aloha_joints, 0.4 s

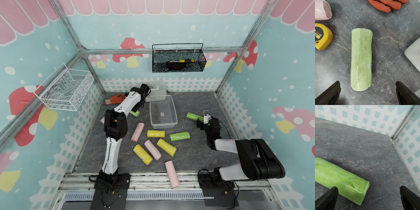R joints 4 88 20 45 13 -12, 381 -322 88, 91 -18 -37, -8 -95 29, 94. L joints -20 132 121 -68 -26 -74, 488 213 100, 30 37 -88, 83 -55 5, 83. Camera -53 41 797, 62 0 -78, 0 -100 0
[-0.348, 2.312, 2.117, -1.187, -0.459, -1.286, 0.88, 0.068, 1.529, 0.357, 0.783, 0.233, -0.216, 1.00]

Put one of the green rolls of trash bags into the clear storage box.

[-0.354, 2.329, 2.136, -1.249, -0.499, -1.302, 0.88, 0.068, 1.529, 0.357, 0.783, 0.233, -0.216, 1.00]
